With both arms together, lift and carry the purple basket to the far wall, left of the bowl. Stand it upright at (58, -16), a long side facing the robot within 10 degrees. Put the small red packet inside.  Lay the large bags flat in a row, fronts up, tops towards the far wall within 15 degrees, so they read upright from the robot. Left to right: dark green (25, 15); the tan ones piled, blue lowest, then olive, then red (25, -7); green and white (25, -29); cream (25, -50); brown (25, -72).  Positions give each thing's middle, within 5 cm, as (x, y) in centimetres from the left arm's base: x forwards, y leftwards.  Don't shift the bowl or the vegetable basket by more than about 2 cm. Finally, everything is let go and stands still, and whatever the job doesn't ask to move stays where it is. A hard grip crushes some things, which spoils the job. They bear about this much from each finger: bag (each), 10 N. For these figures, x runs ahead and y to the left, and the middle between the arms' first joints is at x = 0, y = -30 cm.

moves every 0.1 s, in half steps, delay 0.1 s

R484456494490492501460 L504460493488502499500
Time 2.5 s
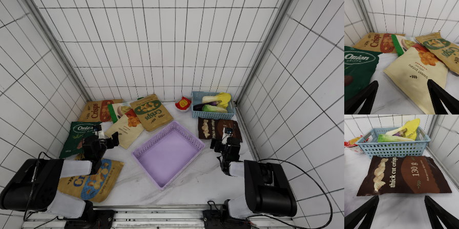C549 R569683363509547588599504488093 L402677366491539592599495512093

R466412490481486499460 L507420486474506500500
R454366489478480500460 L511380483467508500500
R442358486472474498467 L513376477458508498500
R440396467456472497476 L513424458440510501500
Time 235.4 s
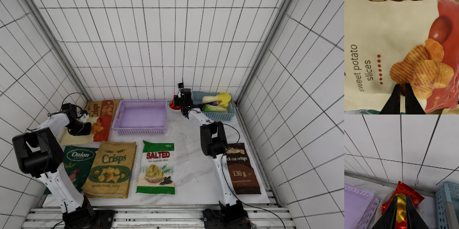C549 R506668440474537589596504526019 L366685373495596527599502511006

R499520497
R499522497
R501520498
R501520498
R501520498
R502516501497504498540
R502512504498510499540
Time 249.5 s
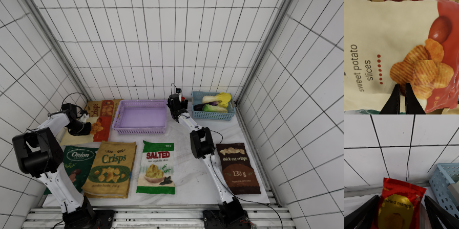C549 R508682445512536592599500487093 L366685373495596527599502511006

R491512499
R491514499
R493516500
R493520500
R494522498
R492526497
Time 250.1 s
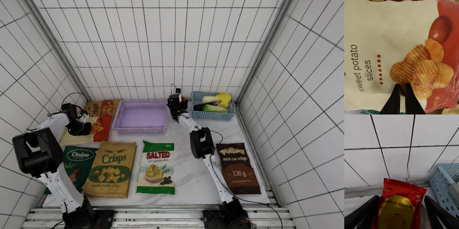C549 R508682446512535593599500487093 L366685373495596527599502511006

R494526498
R495526497
R493526496494498498500
R493526496494498498500
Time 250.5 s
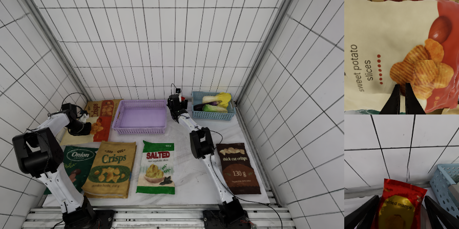C549 R508682446512535593599500487093 L366685373495596527599502511006

R495526497494498498500
R495524497494498498500
R493524496494498498500
R493524496494498498500
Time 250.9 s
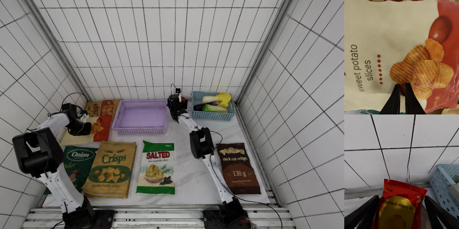C549 R508681446512534593599501487093 L366685373495596527599502511006

R494524494494498498500
R494524494494498498500
R494526494494498498500
R494526494494496498500
R494526494494496498500
R497524493494498498500
R500524493494498498500
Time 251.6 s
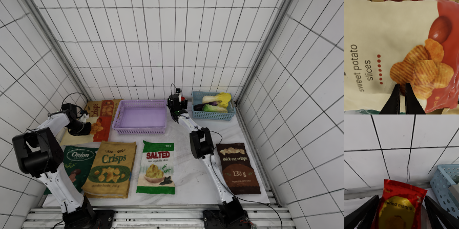C549 R508681446512534593599501487093 L366685373495596527599502511006

R500522493494496498495
R503520492492496497495
R501522491489496498495
R501522491489496498500
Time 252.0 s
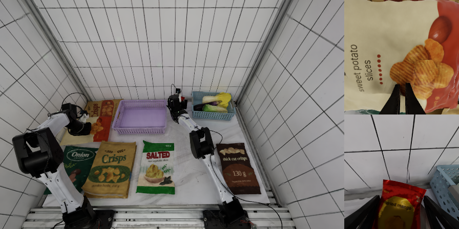C549 R508681446512532594599501487088 L366685373495596527599502511006

R501522491489496498500
R501524491489496498500
R503524492489496498500
R501524491489496498500
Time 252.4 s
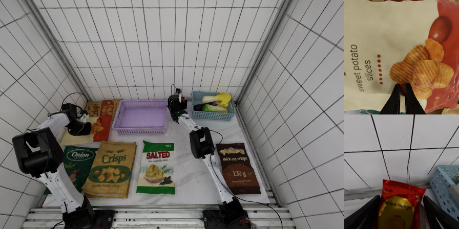C549 R508681446512532594599501487087 L366685373495596527599502511006

R501524491489496498500
R503524492489496498500
R503524492488496497500
R501524491488496497500
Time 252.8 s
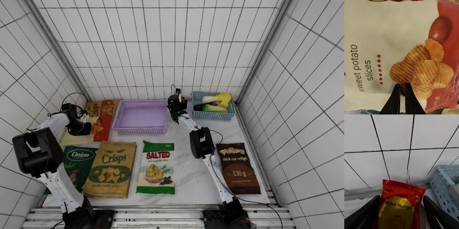C549 R508681446512531594599501487087 L366685373495596527599502511006

R501524491488496497500
R503524492488496497500
R503524492488496497500
R501524491488496497500
R501524491488496497500
R502520494489496498495
R501516496489496498495
R501516496489496498495
R501516496489498498495
R501514496492498497495
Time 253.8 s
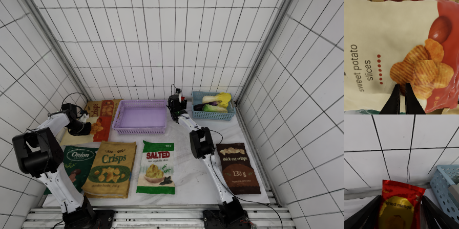C549 R508681446512533594599500487080 L366685373495596527599502511006

R502514497494498498500
R502512497
R502512497
R501514496
R502514497494498498500
R502514497494498498500
R502514497494498498500
R502512497
R501512496
R501512496
R502514497
R502514497
R502514497494498498500
R502514497494498498500
R502514497494498498500
R502512497
R502512497
R502514497
R502514497494498498500
R502514497
R502514497
R502512497
R501508498496498499495
R498504499497498498495
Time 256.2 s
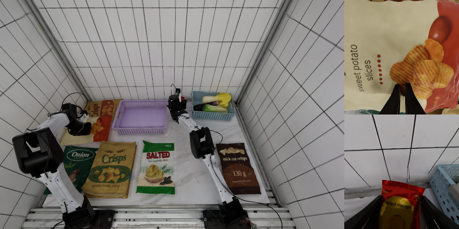C549 R508681446512533594599500487078 L366685373495596527599502511006

R498506499497498498495
R501504498497498498495
R500474500501498498495
R500444500504498498508
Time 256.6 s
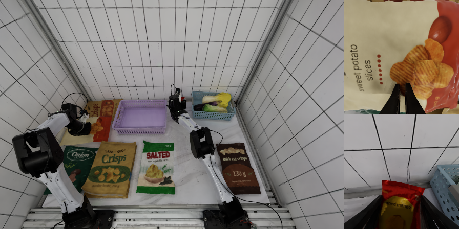C549 R508681446512533593599500487076 L366685373495596527599502511006

R500416500509498497500
R502386501514498497500
R501388503514498497500
R499390502516498498500
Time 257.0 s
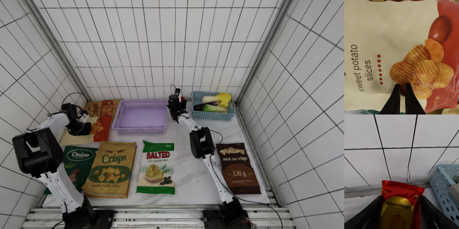C549 R508681445512535593599499488076 L366685373495596527599502511006

R501390503516498498500
R499390504516498501500
R501390503516498501500
R501390503516498501500
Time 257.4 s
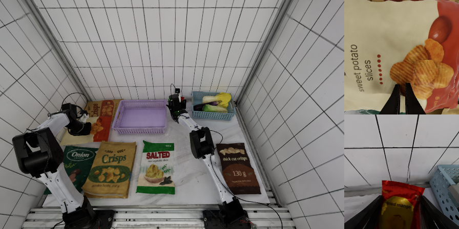C549 R508681445512535593599497489076 L366685373495596527599502511006

R501392506518500502500
R499394509520500506500
R498398511523502508500
R497402512524502511500
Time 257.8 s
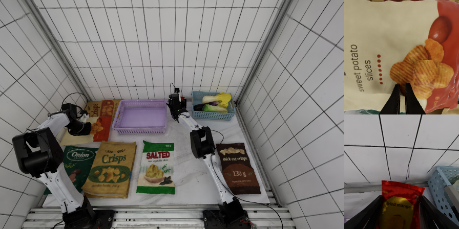C549 R508679444512537592599493490076 L366685373495596527599502511006

R498414511522502510500
R498434511519502510500
R497464508512502508500
R499494504505502503500
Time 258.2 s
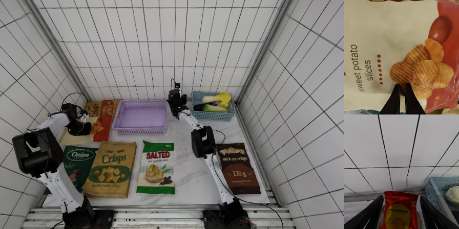C549 R508667446511529595599498490075 L366685373495596527599502511006

R500500500500500500500
R500500500500500500500
hold
hold
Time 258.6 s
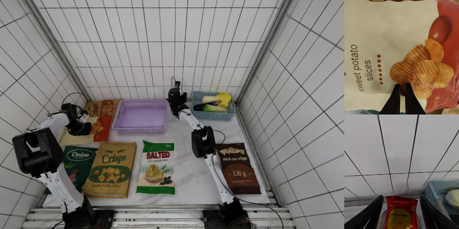C549 R507665446510527596599499489075 L366685373495596527599502511006

R499512487490500501518
R498522474480502501518
R498524474480502501510
R498532467476502501500
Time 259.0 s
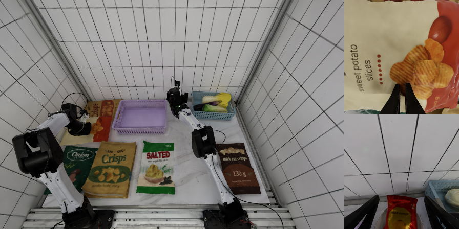C549 R507664445510529595599500489092 L366685373495596527599502511006

R500542467473502501500
R503552466469504499500
R505548474474504500500
R505544474477504499500
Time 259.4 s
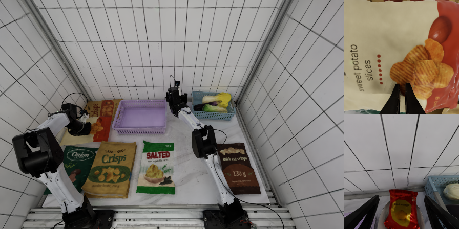C549 R506665442510536593599500489092 L366685373495596527599502511006

R505536474478504500500
R505530474480502501500
R505526474480502501500
R503524473480502501500
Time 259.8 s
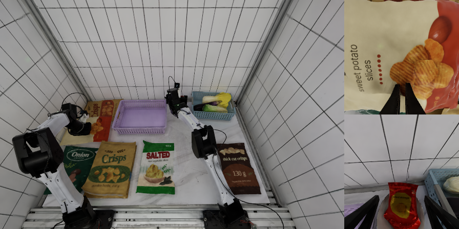C549 R506668439511543590599499488092 L366685373495596527599502511006

R503528478483502501500
R501528481484502499500
R500522486488500499500
R501518488491500499500
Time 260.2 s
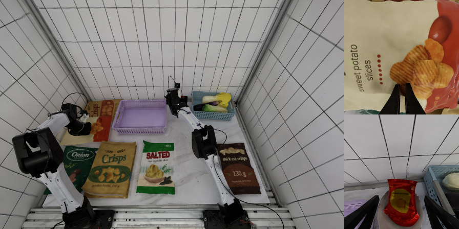C549 R506670438512546588599499487092 L366685373495596527599502511006

R502518489491500499500
R504518491491500499500
R503516492493500500500
R502512494
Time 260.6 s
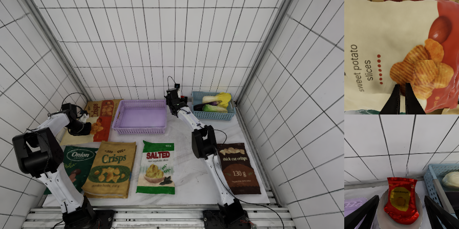C549 R506671437512548587599499487092 L366685373495596527599502511006

R501508496
R499506497
hold
hold
